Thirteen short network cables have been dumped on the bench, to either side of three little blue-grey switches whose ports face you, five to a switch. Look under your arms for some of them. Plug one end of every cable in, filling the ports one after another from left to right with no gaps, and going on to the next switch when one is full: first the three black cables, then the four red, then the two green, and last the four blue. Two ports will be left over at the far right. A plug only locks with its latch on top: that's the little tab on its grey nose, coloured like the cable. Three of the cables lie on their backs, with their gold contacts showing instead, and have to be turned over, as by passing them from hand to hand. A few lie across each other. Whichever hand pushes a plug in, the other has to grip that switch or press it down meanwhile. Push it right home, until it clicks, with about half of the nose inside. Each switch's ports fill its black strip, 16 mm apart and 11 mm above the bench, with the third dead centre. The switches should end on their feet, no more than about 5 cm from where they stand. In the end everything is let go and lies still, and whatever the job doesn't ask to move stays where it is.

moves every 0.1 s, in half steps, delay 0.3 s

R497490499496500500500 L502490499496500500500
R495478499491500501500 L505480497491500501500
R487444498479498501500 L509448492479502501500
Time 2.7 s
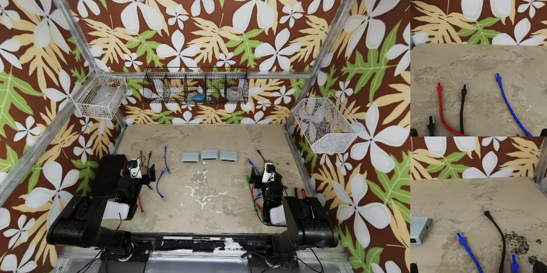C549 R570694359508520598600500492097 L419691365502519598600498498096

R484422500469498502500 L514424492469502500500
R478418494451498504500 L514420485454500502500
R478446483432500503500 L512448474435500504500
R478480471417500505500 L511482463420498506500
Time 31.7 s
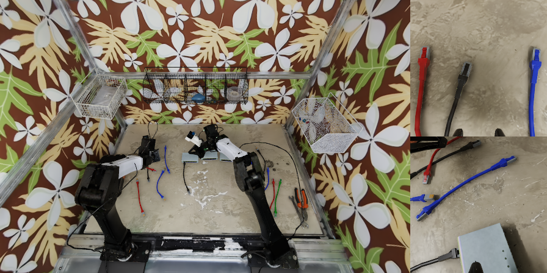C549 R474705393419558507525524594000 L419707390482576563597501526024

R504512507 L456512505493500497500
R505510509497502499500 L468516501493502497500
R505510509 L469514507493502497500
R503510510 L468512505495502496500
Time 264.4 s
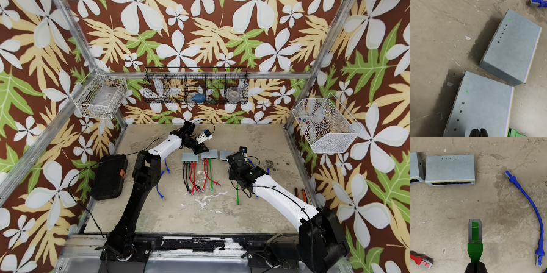C549 R539687354510578562599499485005 L502710399573568507532475409000

R440480532511498503496
R436482534511498503496 L501496502
R419486539511494503496 L500496500
R421506543511490503496 L501496502
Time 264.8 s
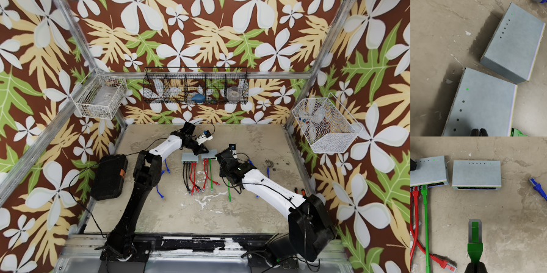C549 R528687358506577563600499491005 L502712399573568506532474409000

R434526542511490503496 L501496502
R454526537511492503496 L500496500
R468538533510492501496 L500496500
R478552529508492502496 L500496500
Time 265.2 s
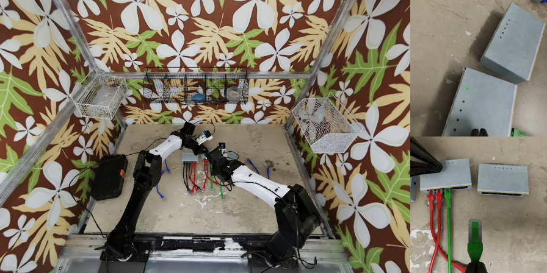C549 R517690362503577564600499497005 L502712399573568506532474409000

R487564524505492501496 L500496500
R491576524503494501496 L500496500
R491574531505496501496 L500496500
R490564534507498503496 L500496500
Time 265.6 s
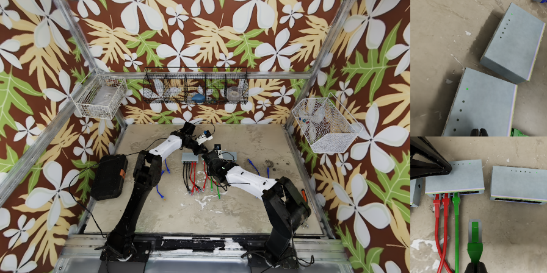C549 R513698366500576566600499500005 L502712399573568506532474409000

R489554537505500504496 L500496500
R490540538 L501496502
R490530538505500504496
R490514534
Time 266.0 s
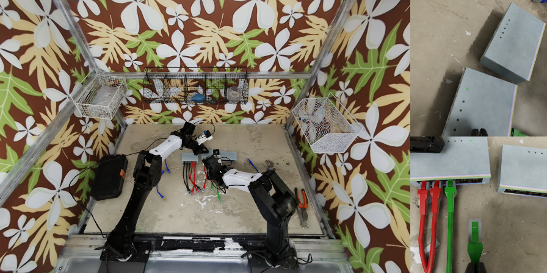C549 R513712369500577564600498502005 L502712399573568506532474409000

R486500539504498502496
R483488543502498503496
R486486539
R492492526
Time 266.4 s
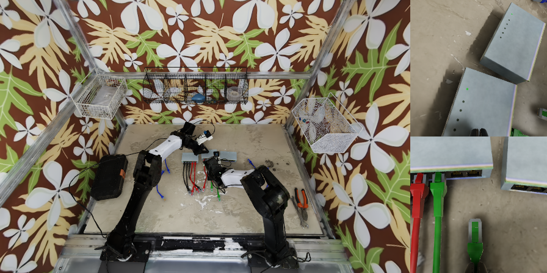C549 R513720371500578563600498502005 L502712399573568506532474409000

R498500515 L498496501
R496502512
R496500512496496498496
R493498511
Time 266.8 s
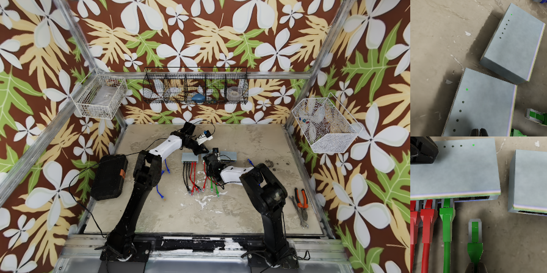C549 R511718376498576564600501502005 L502712399573568506532474409000

R493498511
R492498510499496498496
R493500509499494498496
R495498510499494498496
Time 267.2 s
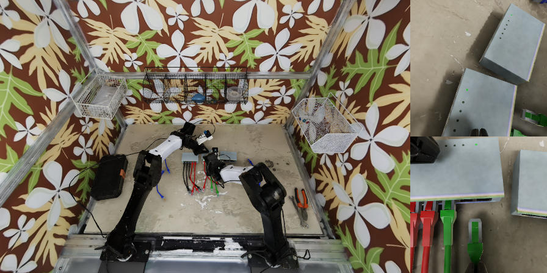C549 R511719377497577563600501503005 L502712399573568506532474409000

R493498511
R493498511502496499496
R491496512502496499496
R491496512
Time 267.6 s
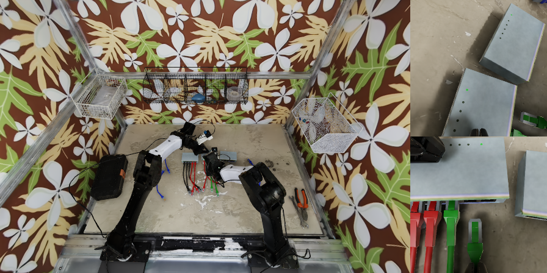C549 R510719377496578563600501506005 L502712399573568506532474409000

R492496514
R493494516
R494492517
R494490517
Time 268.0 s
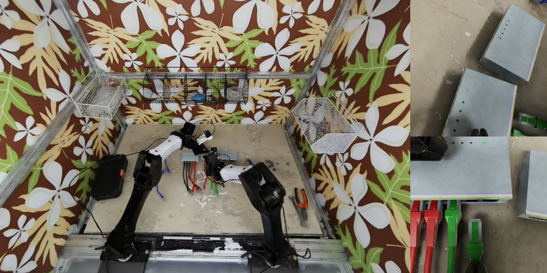C549 R510720377496578562600500507005 L502712399573568506532474409000

R493492516
R494492513
R496494512
R496494512
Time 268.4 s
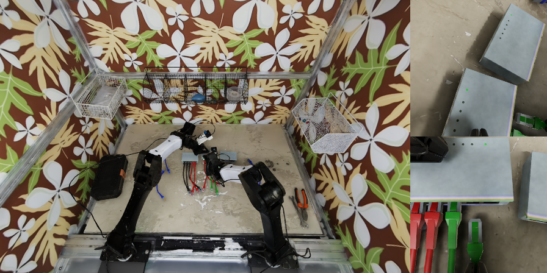C549 R510720378495578562600500507005 L502712399573568506532474409000

R496494509
R499498505
hold
hold
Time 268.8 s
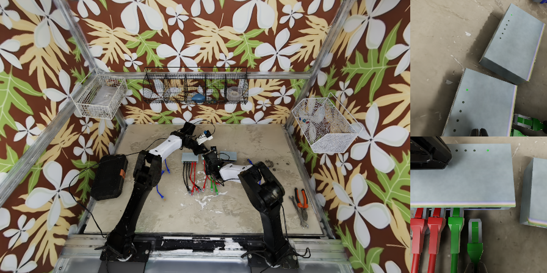C549 R509719379495578563600500508005 L502712399573568506532474409000

hold
hold
hold
hold
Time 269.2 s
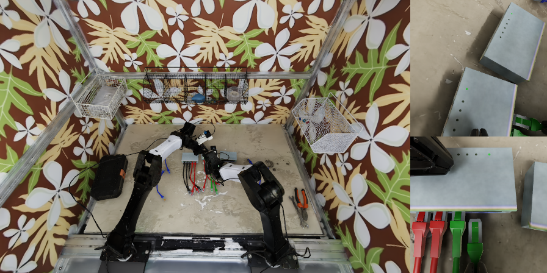C549 R509719379495577563600500508005 L502712399573568506532474409000

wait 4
R501500502
hold
R500500504
R500500504
R500500504
hold
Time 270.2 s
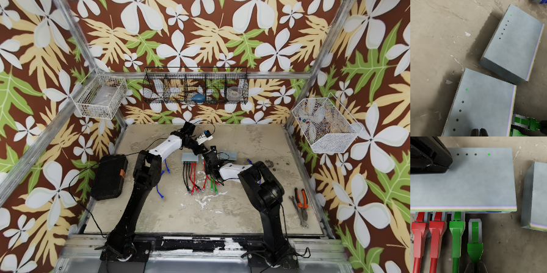C549 R509719380495577563600500508005 L502712399573568506532474409000

R502500503
hold
hold
hold
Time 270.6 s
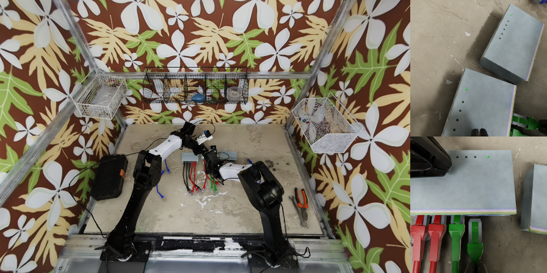C549 R509719380495577563600500507005 L502712399573568506532474409000

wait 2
L501512502
L501524502
R498500501 L498534497497500502500
R498500504 L494542494494498506500
L492540495492498507500
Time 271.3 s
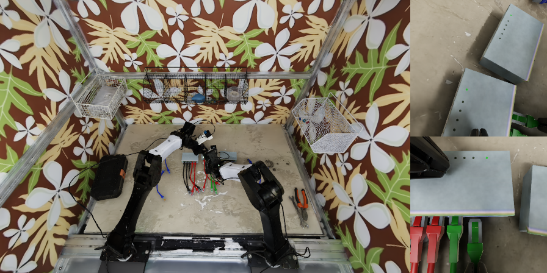C549 R510719380495577563600500507005 L502712399573568506532474409000

L492540495492498507500
L492538495492498507500
R501500502 L493538497492498507500
L493538497492498507500
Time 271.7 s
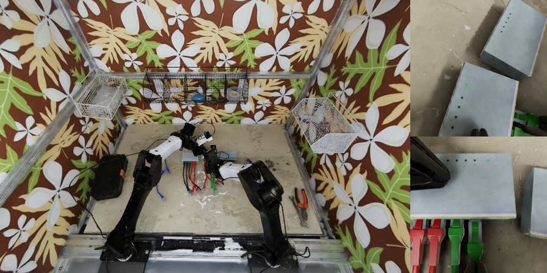C549 R509719381495577563600500507005 L501714398572569505532473409000

R499500503 L493538497492498507500
L493538497492498507500
L493538497492498507500
R499500503 L491548493491498508500
R500500504 L489556490490496511500
R500500507 L488558488490496511500
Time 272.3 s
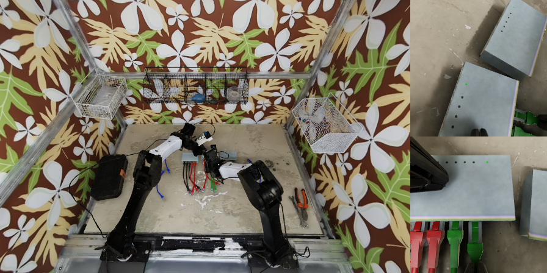C549 R509719381495577563600500507005 L501714398572569505532473409000

R501500509 L487562489488496512500
R501500509 L487562489487496510500
R502500511 L487560489487496510500
R502492515504500502496 L487560489488496512500
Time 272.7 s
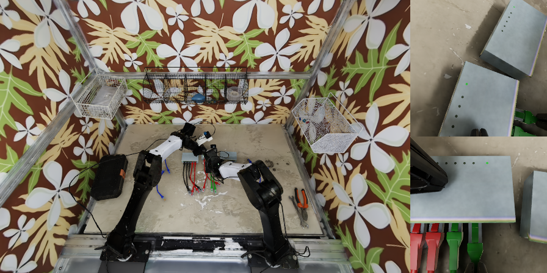C549 R509719382495578563600500508005 L501714398572570505532473409000

R501484521508502502496 L488560488488496512500
R499478526512502504496 L487560489487496510500
R498472532515504505496 L487560489487496510500
R498472532515504505496 L487560489487496510500
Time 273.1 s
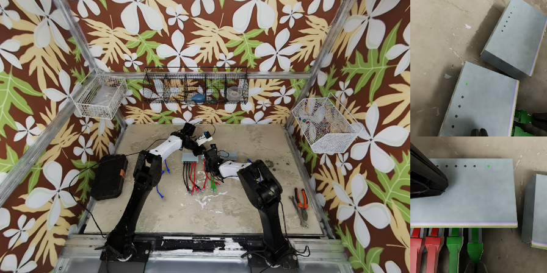C549 R509719383495578563600500508005 L501714398572570505533473409000

R500472531515504505496 L488558488490498511500
R499472529515504505496 L488558488490498511500
R498472527515504505496 L488558488490496511500
R497476523512504504496 L489550490491498508500
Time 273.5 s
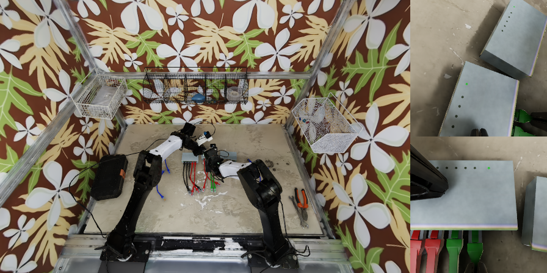C549 R509719383495578563600500508005 L501714398572570505532473409000

R496480521509504504496 L491542493492498507500
R496486516508502502496 L492538495494498506500
R495488510507502503496 L495532496495498503500
R494490506504502502496 L496526498497500502500
R495494503503500501496 L499522498498500501500
